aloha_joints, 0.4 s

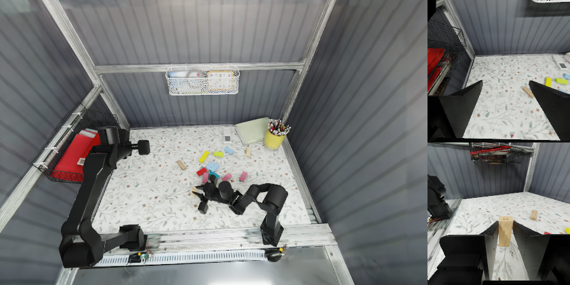R joints 52 102 21 69 -17 -4, 208 39 97, 35 91 -21, 93 -36 0, 21. L joints 0 70 76 -44 0 1, 355 307 308, 79 1 -61, 0 -100 -2, 86. Camera -129 -53 892, 63 -1 -78, -4 -100 -2
[0.007, 1.213, 1.320, -0.764, -0.008, 0.020, 1.00, 0.904, 1.788, 0.361, 1.203, -0.298, -0.066, 0.24]

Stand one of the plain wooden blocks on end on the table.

[0.007, 1.213, 1.320, -0.764, -0.008, 0.020, 1.00, 1.035, 1.907, 0.354, 1.334, -0.294, -0.066, 0.18]
